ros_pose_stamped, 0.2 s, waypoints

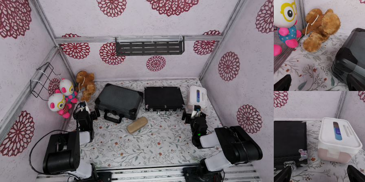R 355 -333 101, 95 -22 -24, -21 -97 8, 94. L 397 376 115, 92 24 -31, 26 -97 2, 94. Camera -95 71 868, 65 -3 -76, -5 -100 0
right_pose: {position: {x: 0.3550, y: -0.3334, z: 0.1008}, orientation: {x: 0.785, y: -0.057, z: 0.609, w: 0.096}}
right_gripper: {position: 0.0936}
left_pose: {position: {x: 0.3969, y: 0.3758, z: 0.1148}, orientation: {x: -0.802, y: -0.113, z: -0.582, w: 0.067}}
left_gripper: {position: 0.0936}

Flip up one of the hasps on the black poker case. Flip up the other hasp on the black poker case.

right_pose: {position: {x: 0.3556, y: -0.3300, z: 0.0998}, orientation: {x: 0.792, y: -0.056, z: 0.601, w: 0.091}}
right_gripper: {position: 0.0851}
left_pose: {position: {x: 0.3944, y: 0.3637, z: 0.1166}, orientation: {x: -0.815, y: -0.104, z: -0.567, w: 0.063}}
left_gripper: {position: 0.0884}
